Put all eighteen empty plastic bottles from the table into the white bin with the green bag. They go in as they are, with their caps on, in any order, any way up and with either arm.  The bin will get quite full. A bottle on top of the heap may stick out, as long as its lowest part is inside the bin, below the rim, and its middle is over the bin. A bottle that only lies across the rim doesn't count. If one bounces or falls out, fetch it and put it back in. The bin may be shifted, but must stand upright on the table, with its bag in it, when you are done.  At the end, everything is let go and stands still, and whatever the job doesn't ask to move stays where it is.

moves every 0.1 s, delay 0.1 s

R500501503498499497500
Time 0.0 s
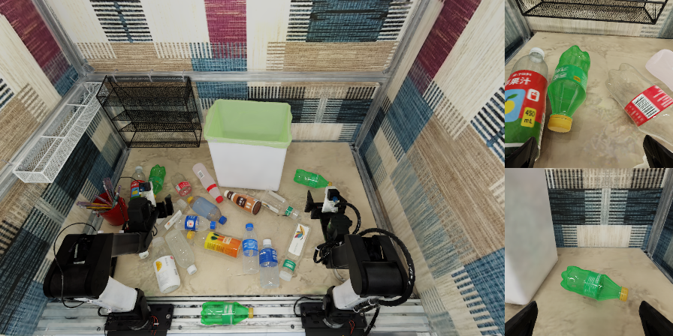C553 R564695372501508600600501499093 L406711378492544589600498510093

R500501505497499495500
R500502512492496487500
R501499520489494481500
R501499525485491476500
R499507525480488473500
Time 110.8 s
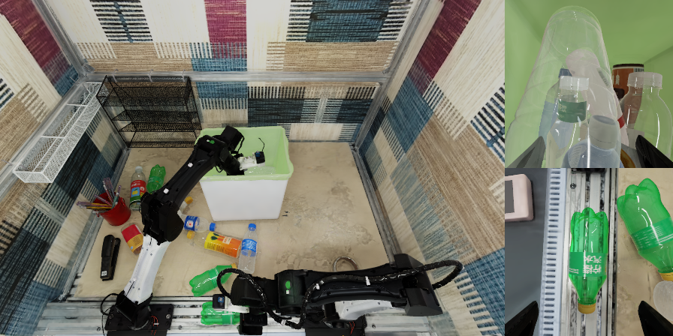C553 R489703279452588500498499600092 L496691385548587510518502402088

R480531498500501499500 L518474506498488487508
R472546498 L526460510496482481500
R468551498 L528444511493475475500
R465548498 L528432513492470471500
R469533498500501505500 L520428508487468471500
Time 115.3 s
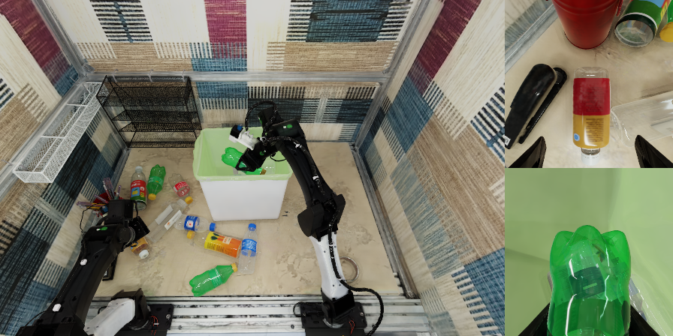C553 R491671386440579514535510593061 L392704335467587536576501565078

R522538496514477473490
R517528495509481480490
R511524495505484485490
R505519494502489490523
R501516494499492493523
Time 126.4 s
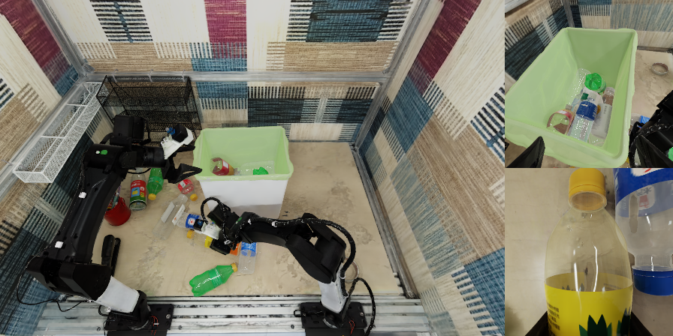C553 R466723336456589513529501596053 L454641363578552535539505408080

R498420496506500504490 L439549462479476509500
R503407493509501506490 L440555466481477511500
R511407489510502506490 L442559470484479513500
R515413489511503505490 L443560473487481514500
R518418492511504504490 L445562476490484515507
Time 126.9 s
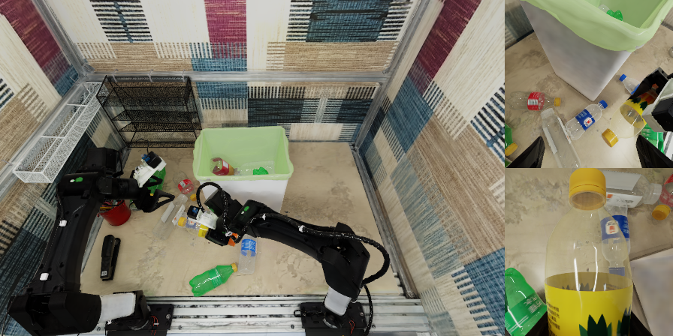C553 R466688334447582522528493596053 L430665352558571540566489426080

R518419494512505505490 L446562479491485516507
R518417500512506506490 L448562485494487517508
R519416505512506508490 L449562489496488517505
R519418518511506509490 L459556494498491515500
R520422530510505509490 L467549499500493514500
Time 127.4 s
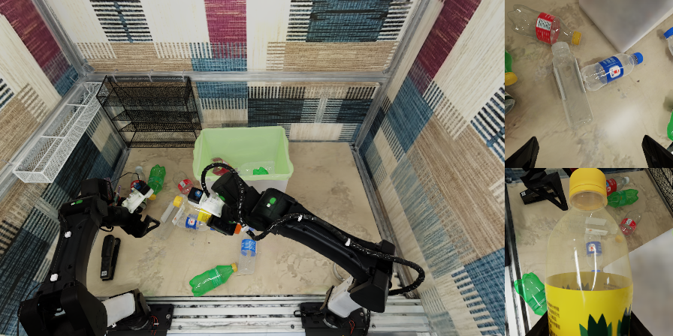C553 R471654333438570535533483593053 L411694344538585537580489442091

R519431546509504509490 L480532505503497511500
R515441556507502509490 L487521508504498508500
R508462564504498508490 L491508508504499505500
R504475567501494508490 L494502505503499503500
R502492568498491509490 L496499502
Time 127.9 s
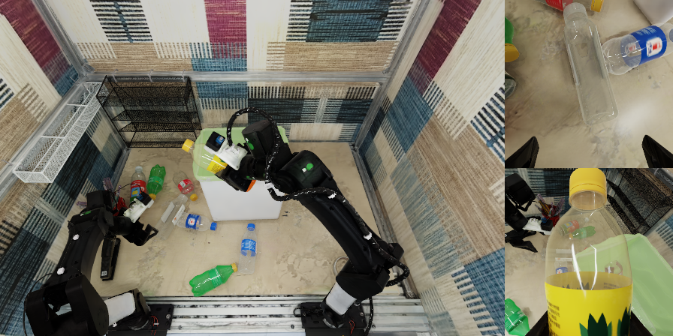C553 R481626357431555548544479587053 L407704345530587540582497443091

R500502566496488511490 L497499500
R499523555489486511490 L498500498
R498537549484486511490 L498500498
R499554534474489508490 L498500498
R501562524468493506490 L498499498
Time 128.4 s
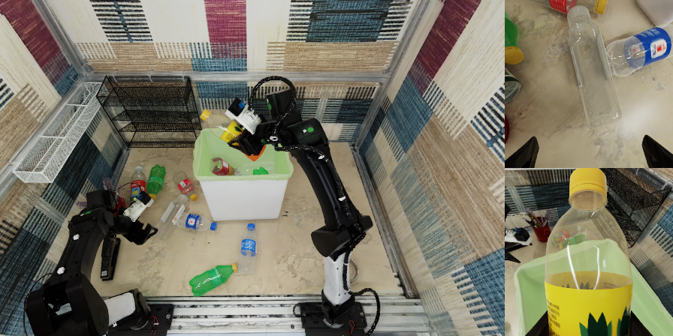C553 R487635383422551536540497592053 L406704346529587540582498443091

R503567512470495499490 L499499498
R506568505474497492490 L500499498
R507563501490493484490 L501499498
R510558501504487479490
R512549500515481476490
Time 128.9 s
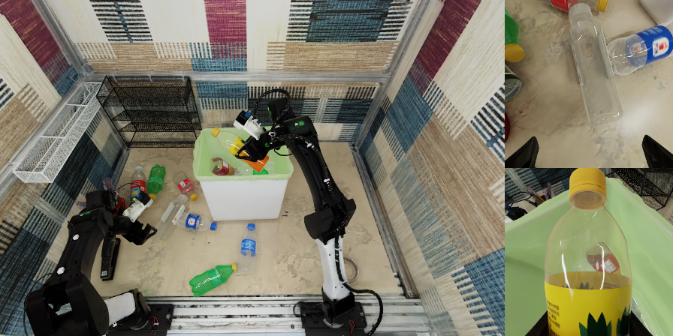C553 R491657386426565517537517591053 L406704345529587540583498444091

R512544502521477475490
R509538502521477478490
R506531501519477481490
R503524500515481485490
R502518500511485489490
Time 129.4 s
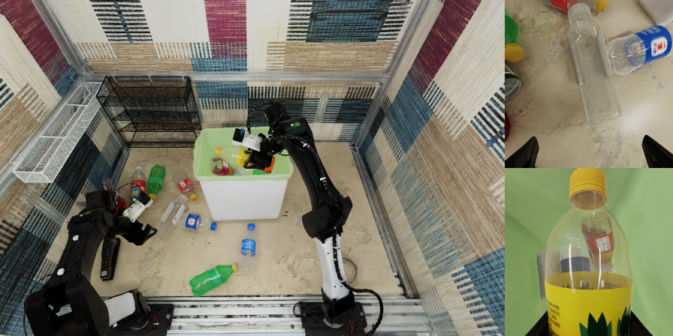C553 R496666385439577517514489598053 L406703345529587540583498444091

R499515501506490492537
R498514501503494494537
R497513501501497496528
R497515501499498496500
R496513501499498497500
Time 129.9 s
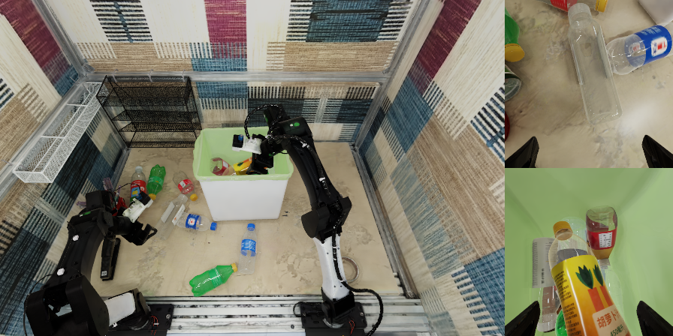C553 R496668385442580517506483598089 L406703345529587540583498444091

R496508502
R497507502
R499506501
R500503501
hold
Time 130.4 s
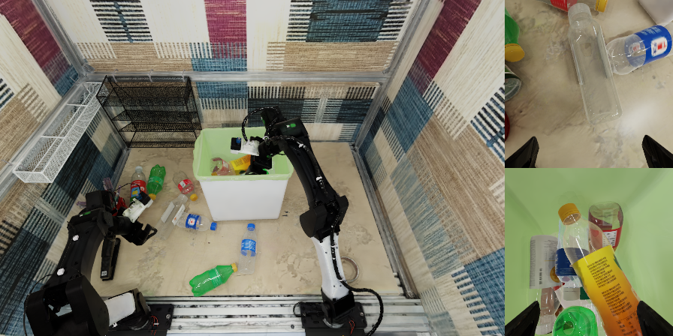C553 R495670386443580517504482598089 L406703345529587540583498444091

hold
R499498499502497501500 L503505504500498500500
R497496499504495501500 L506511507500496501500
R493489498511487503500 L513518511500489501500
R488482498517481506500 L519521515500483501500
R483468498525475510500 L518526522502480501500
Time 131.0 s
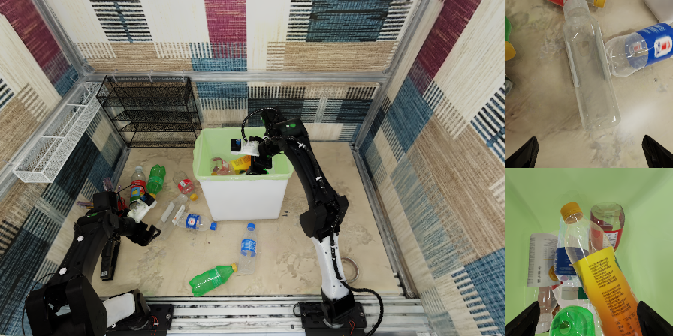C553 R495670386442580517496476597089 L411709345527588539585498447091

R480455498530472514500 L513528529503479501500
R479431496535474519500 L505532533504482501500
R479412494538477523500 L502535535504487501500
R482402485532485524500 L499527530504491501500
R484401477525490524500 L499518526505494501500
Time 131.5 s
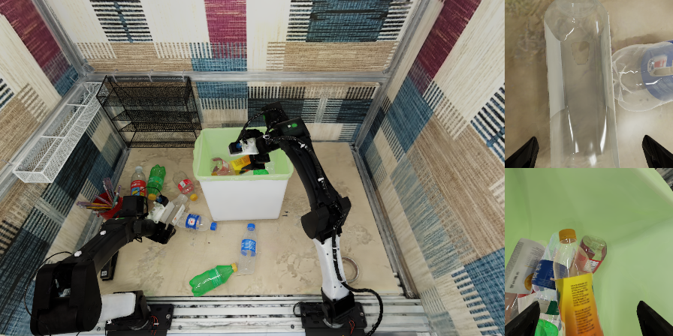C553 R488655388426563523477445580089 L416723352520590540592498460091

R487415463514495520500 L499508521506496501485
R489430454505497516500 L500506516505497501485
R491454442497499510500 L500506510503498500468
R493470435493500505500 L500507508501498500476
R495495429490499499500 L500505505501498500464
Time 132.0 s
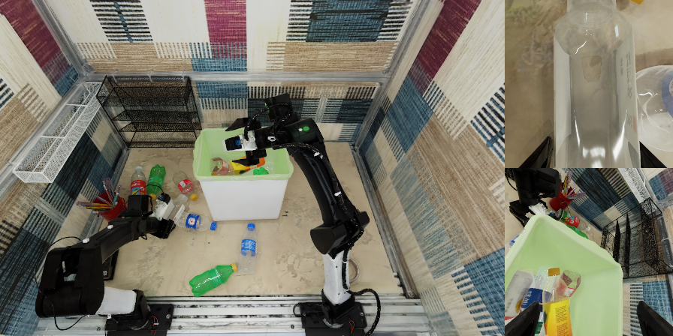C553 R482635370417551522481437575089 L416725356518587545593500462054

R497508428491499495500 L500502502500498500476
R499526432491498491500 L500495502500499500483
R499535436492498488500 L500488502500499500483
R499544443491499487500 L501466504501499500483
R499550447491500486500 L501445508502498499490
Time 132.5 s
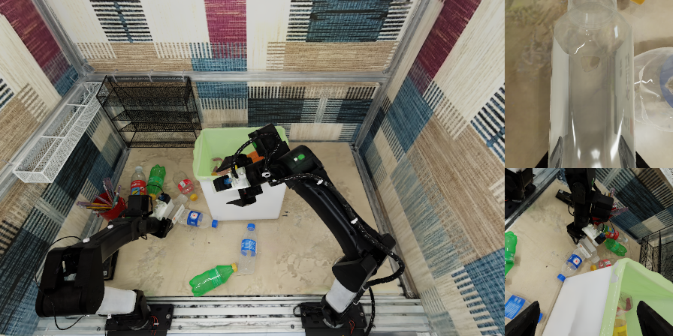C553 R479648340425566506466454582089 L416723355518588543593499462048

R499555453489502485500 L504423515508497497490
R499557457489503485500 L508415516510497495490
R497559462488504485500 L513418512510497492490
R497562465488505485500 L517420511509498489490
R495562468488506486500 L519421513509499488490
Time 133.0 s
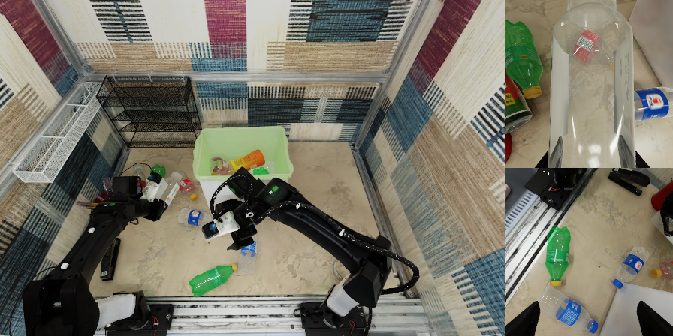C553 R477676318445583488454481587089 L418691363521579558594501465048

R492565471488507486500 L520419515510501487490
R490562478490507489500 L524417517511503487490
R490558484492507492500 L526418518510506486490
R491540493496506497500 L534424521509510488490
R491525498499505501500 L540430522507513490490
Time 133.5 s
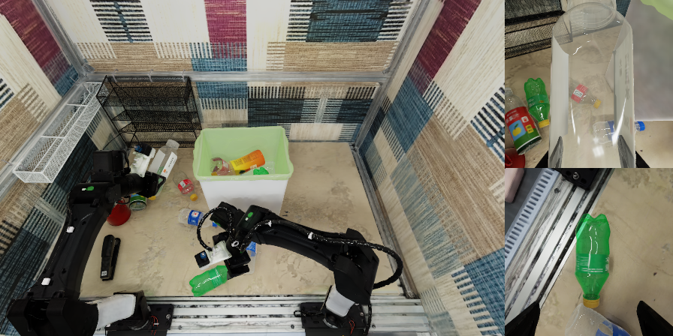C553 R476701307460589478455502589089 L425656370533565569592495461047

R491510502500504503500 L551439522507516494490
R494504502500503503500 L558444522507518496490
R496502502500502502500 L566455523507521499490
R499502500 L570464524507522501490
R500503500 L573479524507524504490
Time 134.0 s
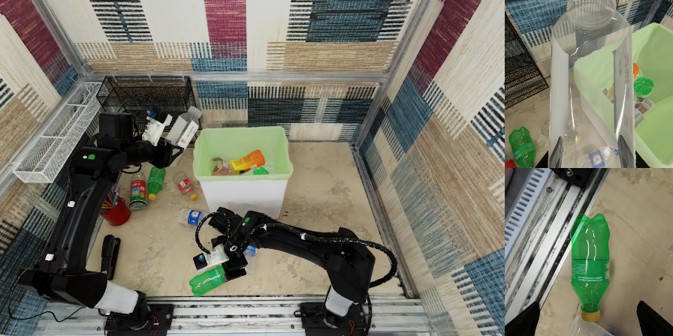C553 R474703308458588479457501590089 L449633379552556565579497439047

R500503500 L575489523507526506490
R501502499 L569505520506526508490
L563517516505526509490
L551541511500522514490
L545556510498520518490
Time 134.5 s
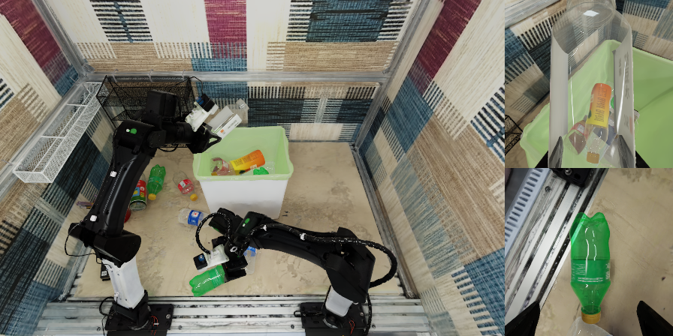C553 R474704308458588479458501591089 L476635386565558549555508417047

R500498500 L534566508496516521490
R500498500 L524570507495512522490
L512565506495508521490
L505557506495505519490
L501544507497502515490
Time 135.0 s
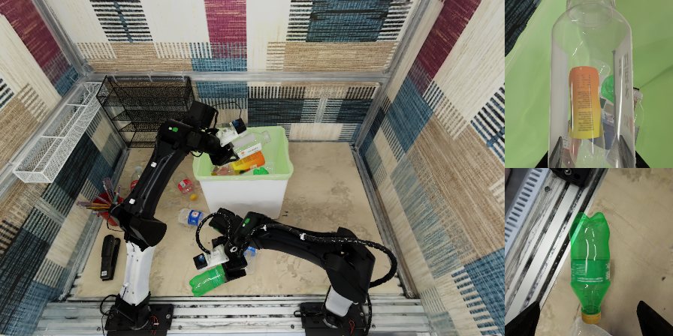C553 R474704308458588479458501591089 L486660387555577532538511408047

L500536507497501512490
L500526505498500508490
L501522505498500506490
L502517505499500504536
L504514504499500502536
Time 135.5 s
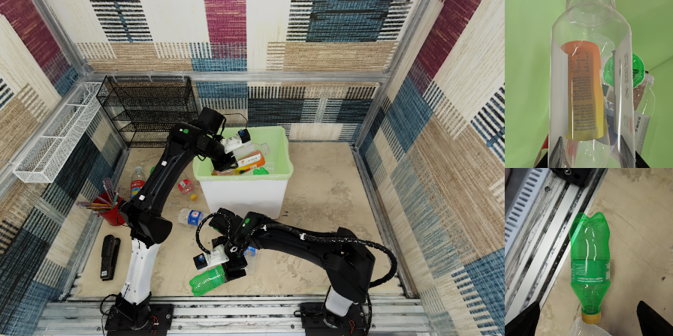C553 R474704308458588479458501591089 L484667388547583530536513408056

L504513504499500502525
L505511504
L505506505
L505506505
L505506505
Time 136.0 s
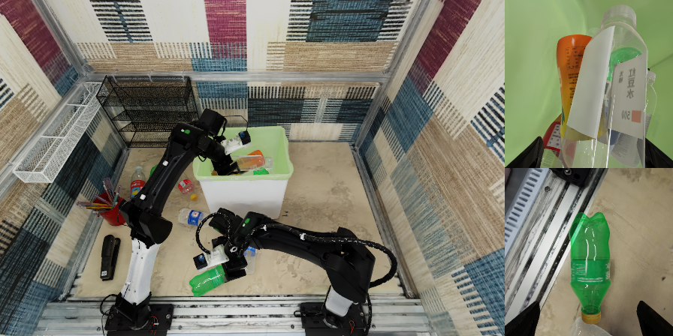C553 R474704308458588479458501591089 L485669387546584529536512407082

L504506505
L502504505
L501501503
L500498502
L500497501
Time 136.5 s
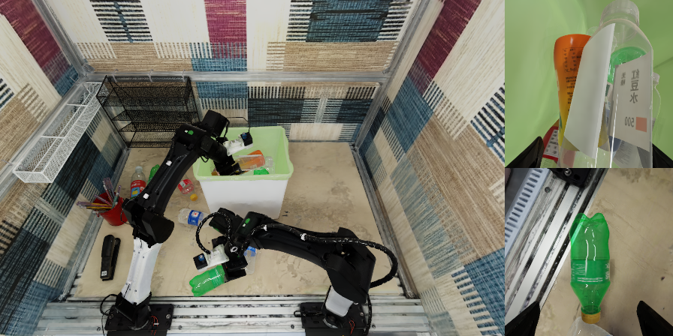C553 R474704308457588480458501591089 L486671389545584529536512407082

L500497500
hold
hold
hold
R496507498 L501498500498498497508
R492515497 L503497500497495495508
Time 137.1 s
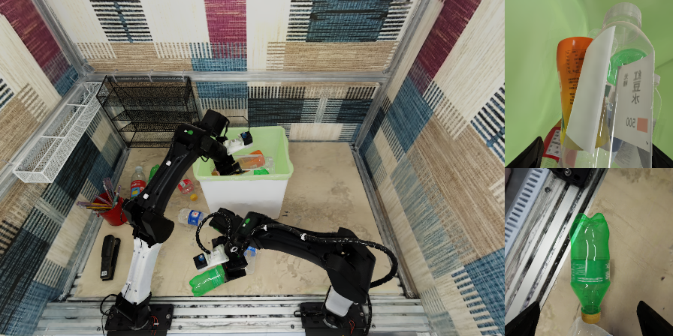C553 R474704308457588479458501591089 L486670389546584530536513408085

R483531494500498500500 L509493502493488489505
R476545490500496500500 L514489503490482483500
R472555489500497499500 L519481503487476477500
R472556489 L524474503486472473500
R476542493 L520461498487469472500
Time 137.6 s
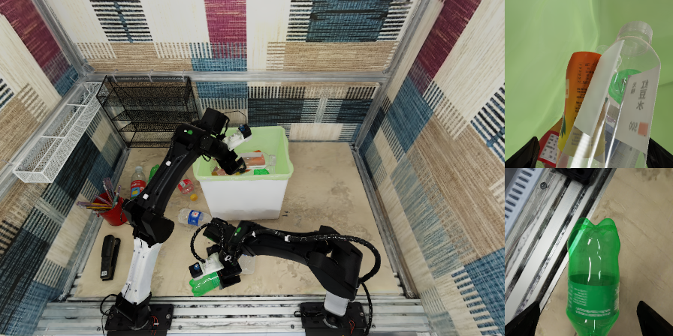C553 R468717303459588476454503589089 L489667391552579533556497417090

R479530498502502502500 L515448493489467472500
R485521501502502501493 L497428486495465475500
R490518502502502500493 L479413481500463479500
R494518501502502499473 L458413478501461482500
R496517501502501498476 L444423477499460484500
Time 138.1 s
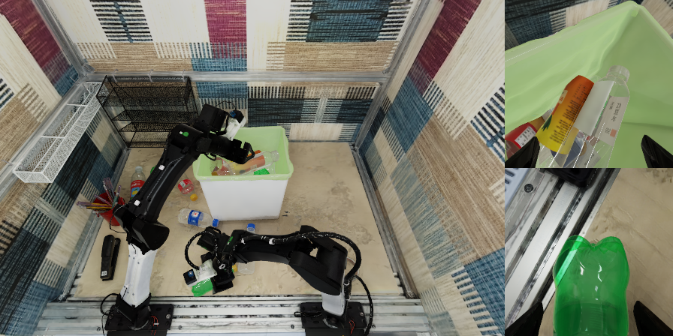C553 R463722302456587477455501589073 L489648387555568548580473447090

R498515501502501497460 L433445476493460485500
R500513502502501497467 L428466476487460485500
R500506502501501497469 L425489480480460485500
R500498502501501497469 L427503481477461485500
R500474504501502498469 L434516479475462484500
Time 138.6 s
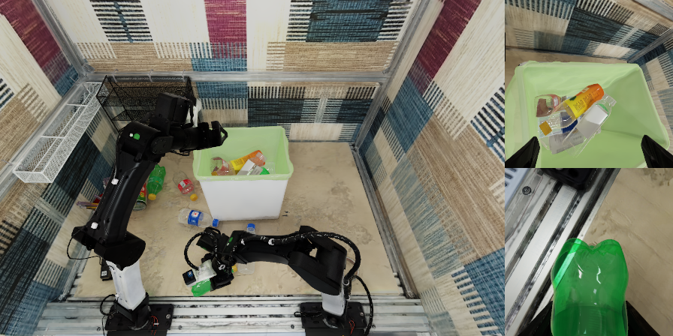C553 R462722302456587477455501589062 L465632381541565563588452492090

R500451507501503500490 L439524476474463484500
R502427517500505506490 L444529474474464484500
R506414525498508511490 L448530474474465484500
R512414530495510513490 L454537474473465485500
R516420532493511514490 L460544474472466486500
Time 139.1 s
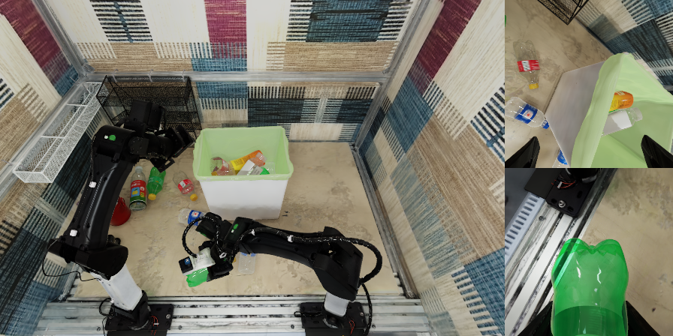C553 R463696309445581481461495592062 L443645376525580554570446547090

R516423530492511515490 L468555472470469489500
R515423529492510516490 L473561472470470491500
R514421531493511517490 L482567471469473495500
R514419532494512517490 L488569472469475499500
R515421535495515516490 L497571474471478504500
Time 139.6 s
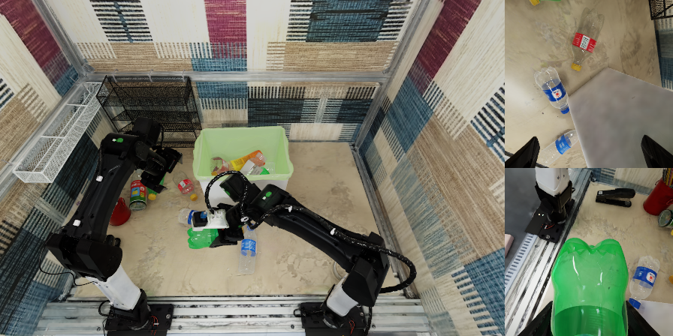C553 R470665324426566488478493597062 L434670368517595527543468584090

R516423538495517515490 L502577476471479509500
R516428545496520514490 L503575479475483512500
R516432551496522512490 L504566482481486512500
R514443561496524510490 L498545487490490510500
R511455570495525507490 L494530490494492508500
